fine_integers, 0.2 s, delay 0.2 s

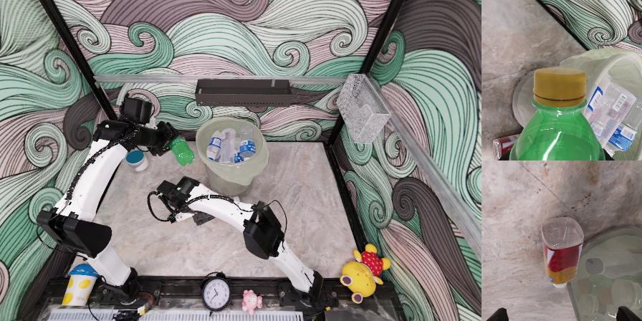R 270 62 132, 42 -18 -89, 85 42 32, 77. L 422 167 333, 60 -36 -72, 35 -68 64, 60. Camera -127 -71 879, 64 0 -76, 1 -100 0
26981,6247,13208,14750,22296,1171,7733,42195,16740,33294,23638,7497,6629,5975

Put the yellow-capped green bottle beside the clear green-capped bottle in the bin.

26764,5670,13024,14503,22410,787,7694,42370,16345,35093,23241,7046,7231,5282
